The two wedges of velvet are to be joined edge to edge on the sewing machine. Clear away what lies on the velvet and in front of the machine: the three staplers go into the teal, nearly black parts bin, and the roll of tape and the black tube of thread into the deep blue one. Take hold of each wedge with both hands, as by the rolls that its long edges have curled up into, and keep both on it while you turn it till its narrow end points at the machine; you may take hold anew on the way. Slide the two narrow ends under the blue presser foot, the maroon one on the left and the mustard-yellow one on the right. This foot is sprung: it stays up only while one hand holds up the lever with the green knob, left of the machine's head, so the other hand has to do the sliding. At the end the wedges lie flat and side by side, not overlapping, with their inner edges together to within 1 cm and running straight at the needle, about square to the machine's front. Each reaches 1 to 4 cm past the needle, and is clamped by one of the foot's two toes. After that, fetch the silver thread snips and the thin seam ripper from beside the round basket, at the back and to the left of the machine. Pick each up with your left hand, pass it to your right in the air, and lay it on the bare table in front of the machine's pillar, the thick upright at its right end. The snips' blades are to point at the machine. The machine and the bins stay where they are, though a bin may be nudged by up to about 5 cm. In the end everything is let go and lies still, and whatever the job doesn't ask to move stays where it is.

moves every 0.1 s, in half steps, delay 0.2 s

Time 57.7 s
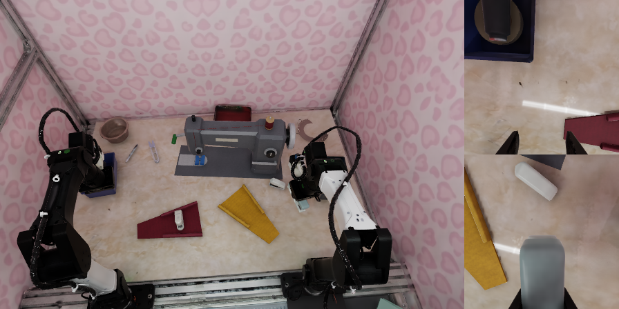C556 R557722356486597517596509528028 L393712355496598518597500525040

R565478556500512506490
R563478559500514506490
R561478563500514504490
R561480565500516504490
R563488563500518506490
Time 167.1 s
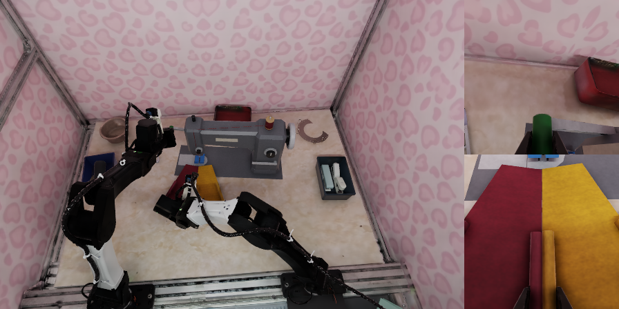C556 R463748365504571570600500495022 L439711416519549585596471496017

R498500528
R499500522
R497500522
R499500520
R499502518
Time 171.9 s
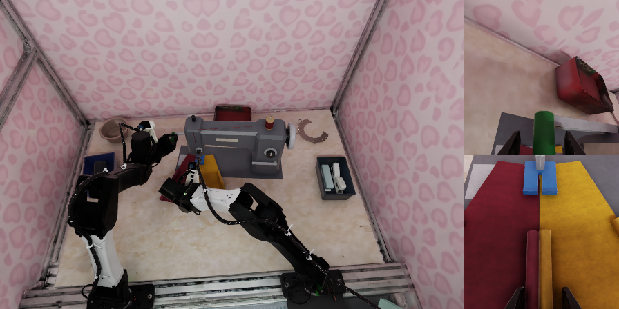C556 R464748376504572570600498496033 L440722416539539583574433496038

hold
hold
hold
hold
hold
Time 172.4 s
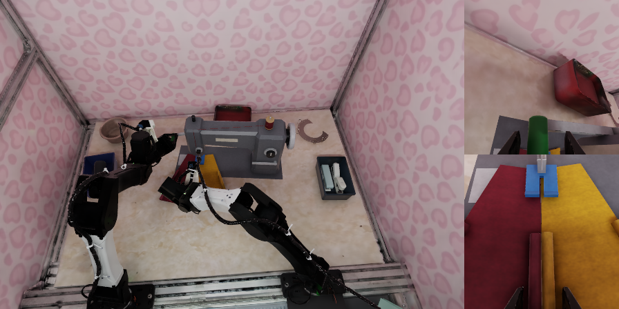C556 R463747377504571570600499495033 L440721416539538584574433496038

hold
hold
hold
hold
hold
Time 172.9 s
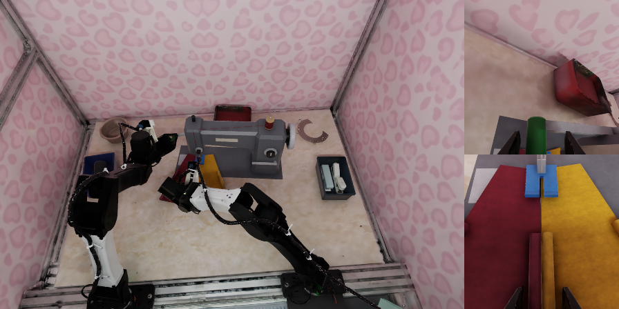C556 R463747377504571570600499495033 L440721416539538584574433495038

hold
hold
hold
hold
hold
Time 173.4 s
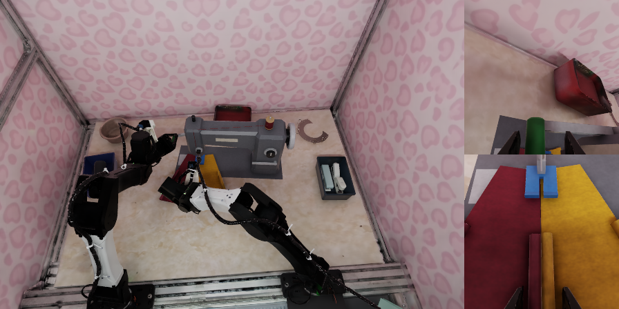C556 R463747377504571570600499495033 L440722416539538584575434495038

hold
R500496498 L498496494
R500492496 L497494490
R501464484498500502500 L484490469498498502500
R503436474498500506500 L471484448496496506500
R503434476500500506500 L473478450498496506500
R506414466497500522500 L462468454497490516500
R511412452494500536500 L456476454493484528500
R510438454492498530500 L462492458491486526500
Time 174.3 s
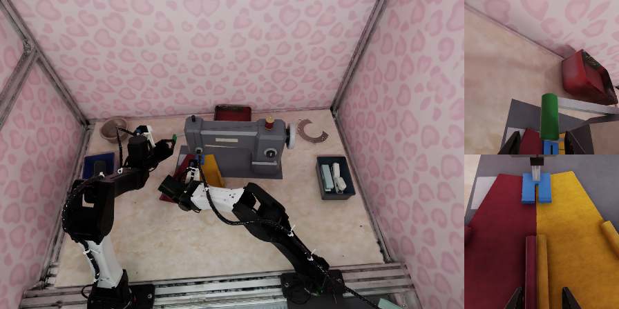C556 R465740376503571570600502493033 L437722410537543583577436499038

R500448464492498542500 L460508464486482529505
R494462470491498550500 L462522470482482535505
R504472466487496555504 L459534472478478541500
R502462470489498561500 L461530474478476543500
R497448478490498568500 L467522484480476545500
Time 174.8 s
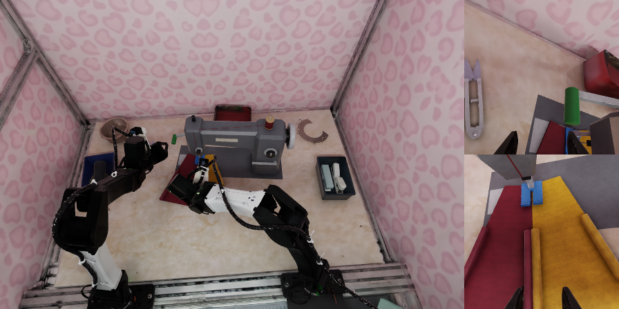C556 R470733368490573567597521492034 L428726405518557580587453514042

R493444482492500572500 L466520492482476545500
R493446480490498572500 L466526498482474545500
R493450480490498570500 L464546498478474545500
R495450482490496570500 L466552494476476541500
R497450484492496570500 L468544492478478537500
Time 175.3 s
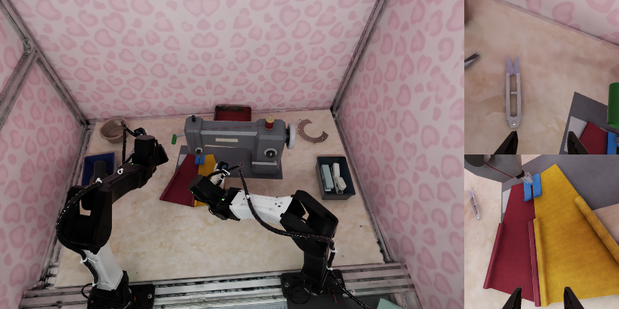C556 R475728364468569564584552486036 L424730404492566574593479529042

R501450488492496570505 L474526491484482529500
R503448490494494572505 L482514493489486521500
R504446492494494572500 L488508493493490514500
R506446494496494572500 L492504494495494510500
R506442494498492572500 L496504494498496506500
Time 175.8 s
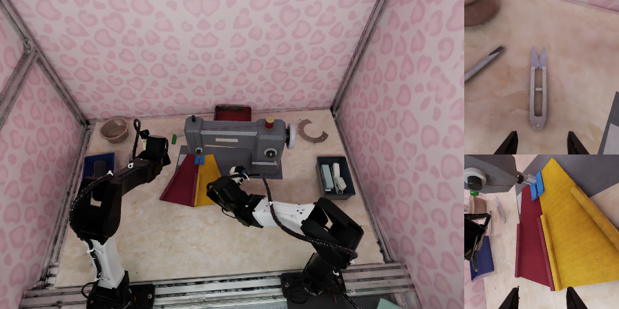C556 R482726363448559562560577478040 L420736404475570566592497539042

R506440494498492572500 L498502496
R494442494501490556500 L500504496
R492438492503490552500 L502502498
R493438490505490548500
R503448490504490546500
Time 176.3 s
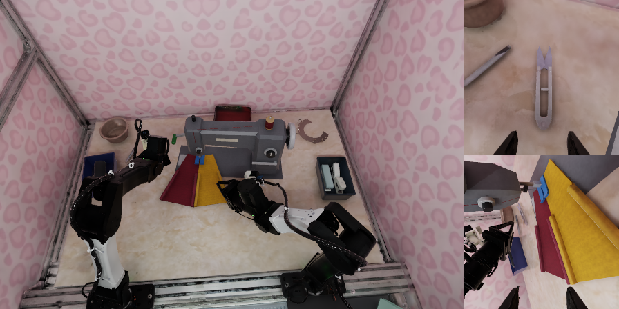C556 R487724363434543562533590472040 L420736403472570565592500540042

R498454492504490536500
R494454492506490534500
R495456490506490532500
R503466488504490532500
R501472490505492526500
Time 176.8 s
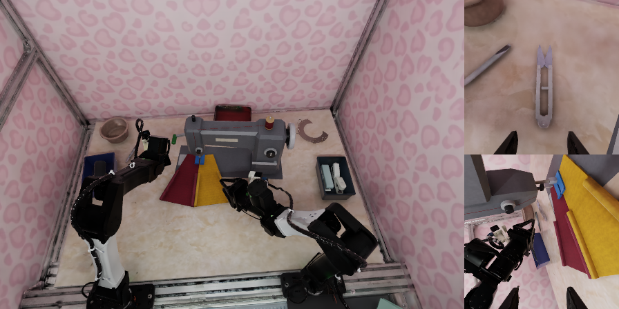C556 R489720363428531562516594471040 L420736403471571565592500540042

R499474490505490522500
R497476490503490522500
R495480490503490516500
R493486490503490512500
R491488487504490508500
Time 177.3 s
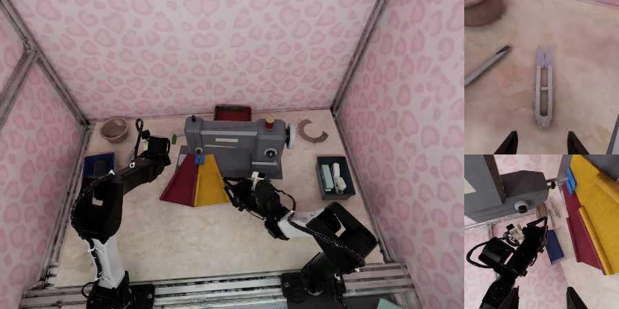C556 R491717364426522563503595470040 L420736403471570565592500540042

R491490487504490506500
R493494488504490504500
R493494488504492504500
R492496492504492502500
R494496494
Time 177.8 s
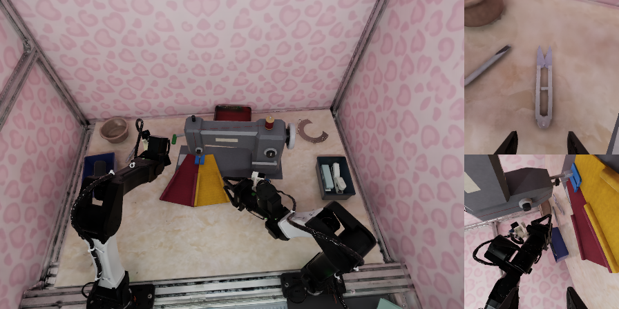C556 R491716363424519562501596471040 L420736403471570565592500540042

R496496498
hold
hold
hold
hold
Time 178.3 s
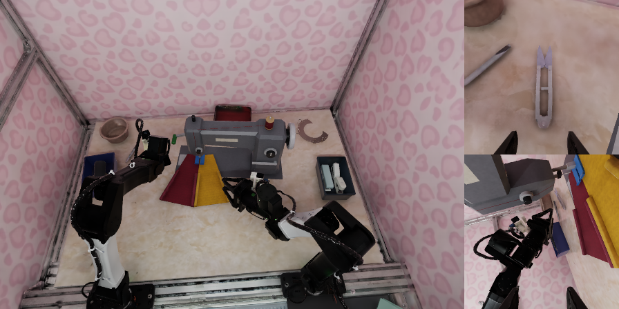C556 R490716362422518560500596472041 L420736403471570565592500540042

L498506504
L498512508
L493524518502500500500
L491534528506502500500
L490536536508502500500
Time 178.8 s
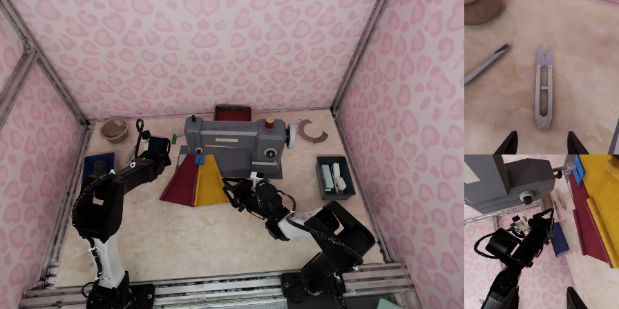C556 R490716362422518560501596473041 L420738403471571564592501540042

L486532535508502500500
L486522535508502500500
L488508531508504500500
L491504528508504500500
L491504524506504500500
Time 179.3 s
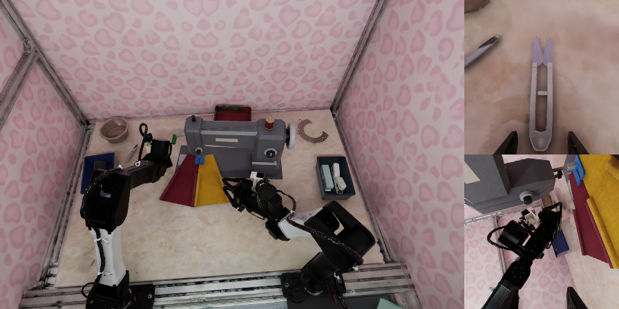C556 R490716362422518560501596473041 L419747408471570565592501540042

L491508520
L489510519
L491508516
L491506516
L491506514
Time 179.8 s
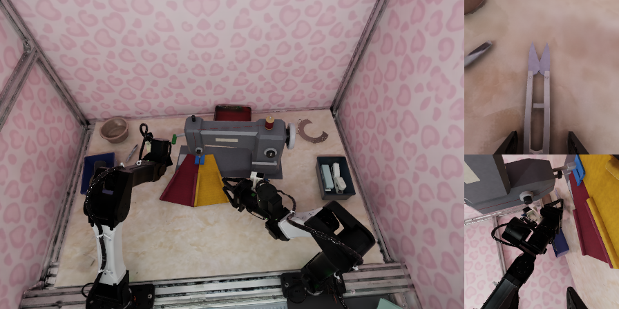C556 R490716362422518560501596473041 L418749411471569566592500540042

L491502512
L492502508
L492502504
L492502504
L492502504
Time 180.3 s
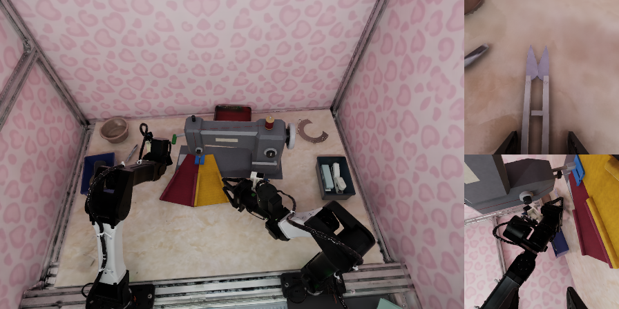C556 R490716362422518560501596472041 L418749412471569567592500540042

L494502502
L496502502
L500502500
hold
hold
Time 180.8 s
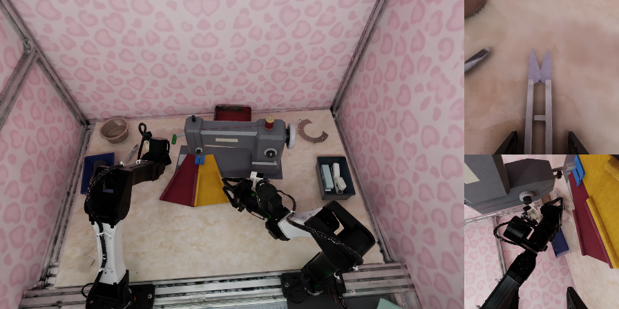C556 R490716362422518560501596472041 L417749413472568568592500539042

hold
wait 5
L500502498500500500460
L500502498500500500460
L500502498500500500479
L500502498500500500483
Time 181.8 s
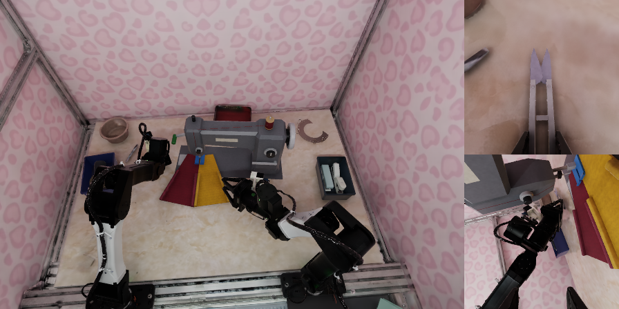C556 R490716362422518560501596472041 L417749413472568568592499538018

L500502498500500500483
L500502498500500500483
L498498496
L498494496
L499478490
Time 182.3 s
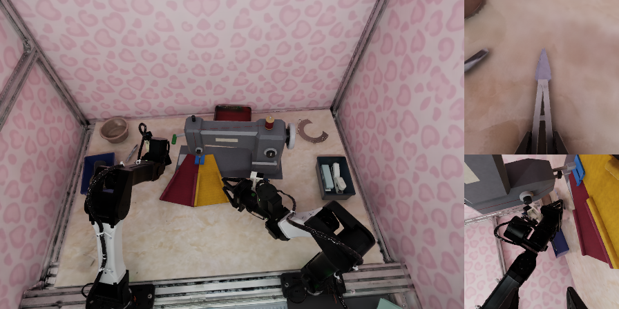C556 R490716362422518560501596472041 L417749413472568568592499538018

L497462486
L502440472
L506420460498500496490
L519404449503500486490
L531398444507502478490
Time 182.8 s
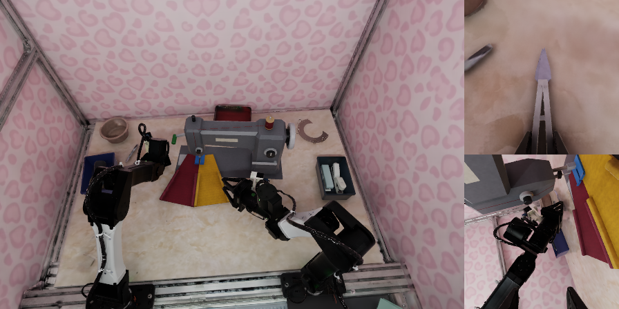C556 R490716362422518560501596472041 L416748409472570566592501538018

L542414432508502466490
L552432427506502458490
L551452439504504460490
L555456439504504456490
L557454437505504452490
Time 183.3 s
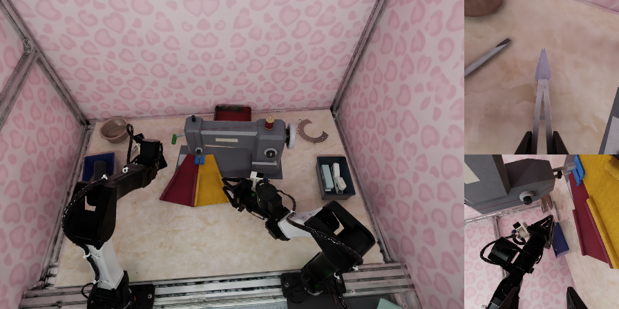C556 R490716362422518560501596472041 L420735397483572568591485539018

L562450427507504448490
L568442426509506446490
L570442428509506444490
L572442432509506442490
L575444438509506442490
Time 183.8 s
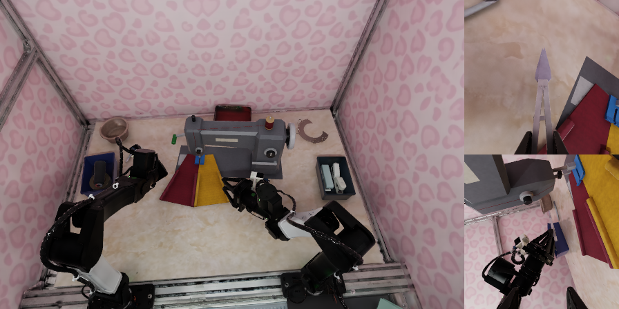C556 R490716362422518560501596472041 L429731383504573568584460537018

L579442440509506442490
L587442447511506443490
L589442451511504441490
L593442455511504441490
L592442457511504441490
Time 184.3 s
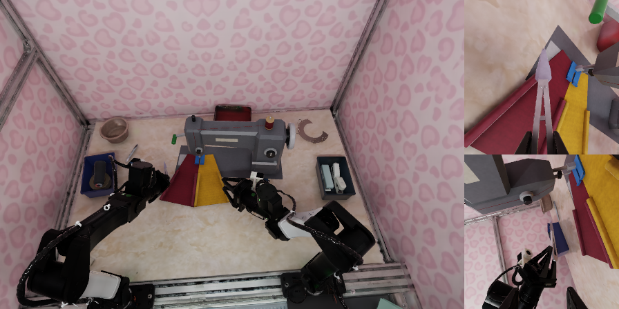C556 R490716362422518560501596472041 L441726370527567570568435535018

L594438461511502441490
L594436465511502439490
L594436471513502439490
L593438475513502437490
L595440483513500439490
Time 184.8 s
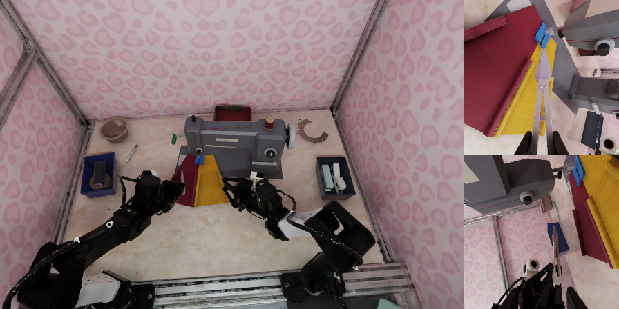C556 R490716362422518560501596472041 L457723361547554570545417534018

L589442493513500441490
L572448500511498451490
L556450505512496457490
L548450507512496463490
L544454504512498467490
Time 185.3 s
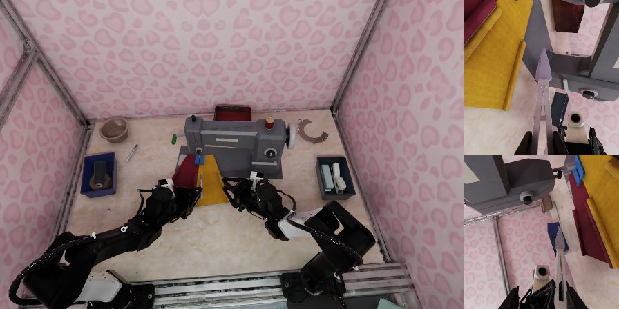C556 R490716362422518560501596472041 L472720358561538569521408532018

L536460502510498470490
L530462502509498474490
L526464501509500478490
L524466499509500480490
L526468499507500480490
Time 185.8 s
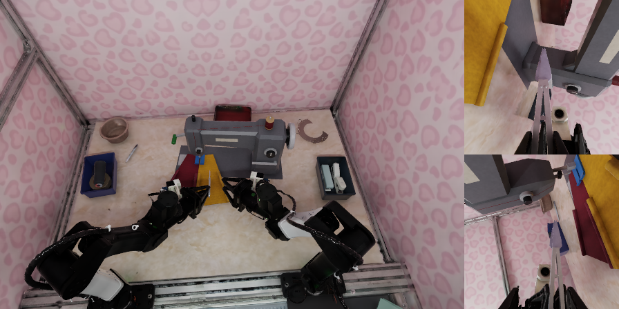C556 R490716362422518560501596472041 L479718358565528571509405530018

L526470497507500480490
L522472497507500484490
L514470499507500488490
L510470499507500490490
L508472498506500492490
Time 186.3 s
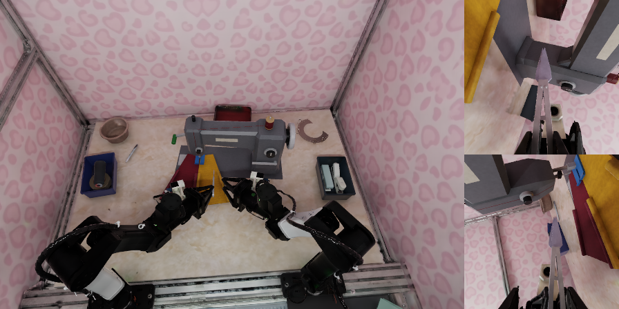C556 R490716362422518560501596472041 L481718358566524571503404529018

L508474498506500492490
L508474498506500492490
L508478498504500494490
L504482500504500496490
L502486500
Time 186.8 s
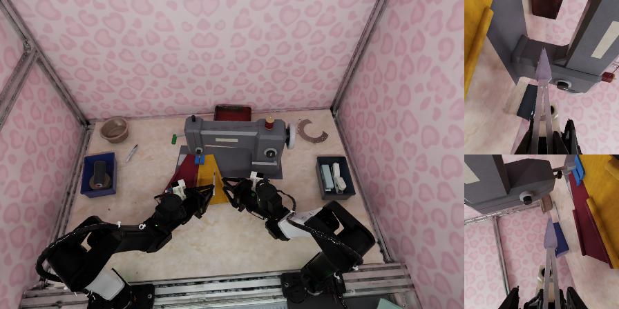C556 R490716362422518560501596472041 L482716358566521572501404528018

L502486502
L502488502
L502488500
L502490500
L502492500
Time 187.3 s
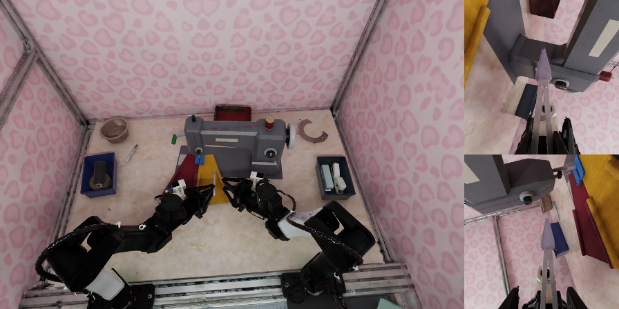C556 R490716362422518560501596472041 L482716358566521572500404527018

hold
hold
hold
hold
hold
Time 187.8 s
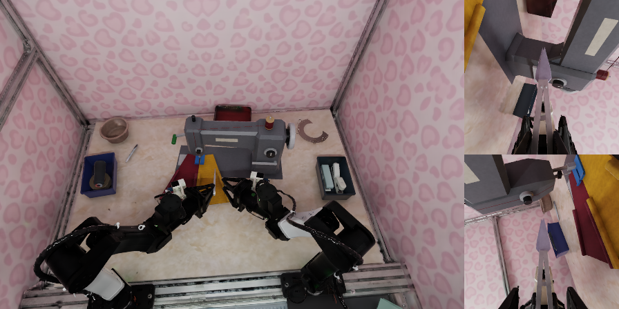C556 R490716362422518560501596472041 L483714358567519572500404526018

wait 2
R496502504
R490502507
R477504517
R469504522
R473502519
R475500515
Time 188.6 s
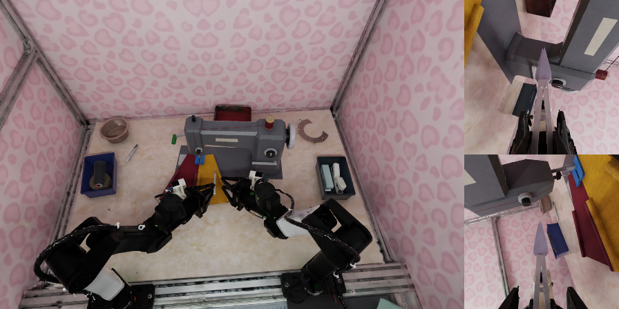C556 R488717365422519560501596471041 L483714358567519572499404526018

R475498511
R475498513
R477498511
R479498509
R480498507
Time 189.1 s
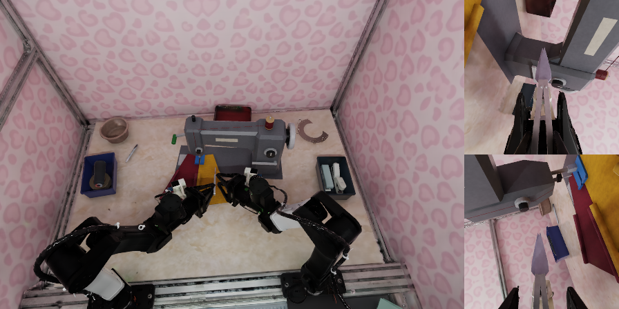C556 R484718368422519560501596471041 L483714358567519572499404526018

R480500507
R480500507
R484498503
R490498499
R492496498
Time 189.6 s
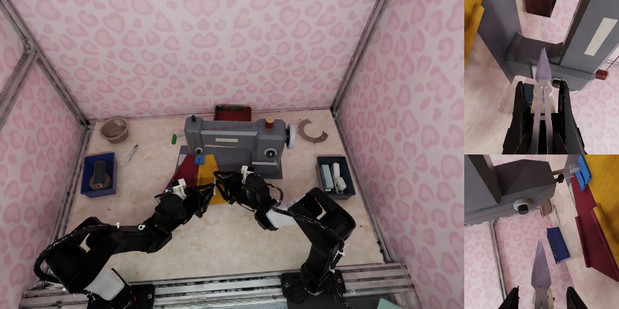C556 R482718370422519560501596471041 L483714358567519572500404527018

R492498498
R492498498
R492498498
R494498498
R496498500
hold
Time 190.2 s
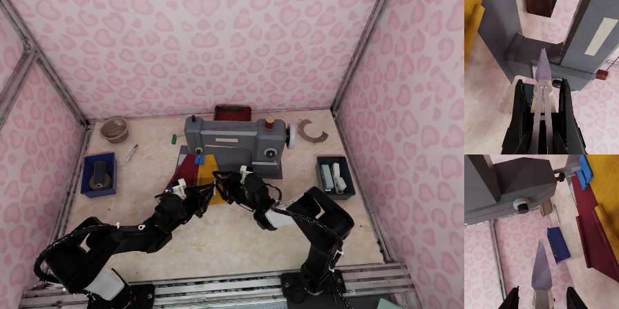C556 R481718370422518560501596472041 L483714358567520572500404527018

hold
hold
hold
R500500498500500502460
R500500498500500502460
